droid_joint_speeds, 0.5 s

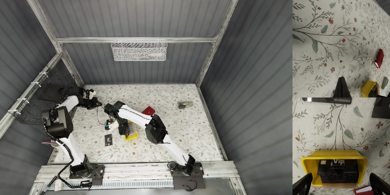R joints 57 142 135 -84 3 -48, 259 90 79, 2 -4 -100, 96 27 1, 94. L joints 12 114 83 -39 39 -2, 450 296 99, 39 -56 -73, -2 -80 60, 0. Camera -124 -59 886, 63 -1 -78, -2 -100 -1

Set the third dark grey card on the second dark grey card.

[0.00, 0.00, 0.00, 0.00, 0.00, 0.01, 0.01, 0.00, 0.00, 0.00, 0.00, 0.00, 0.00, 1.00]
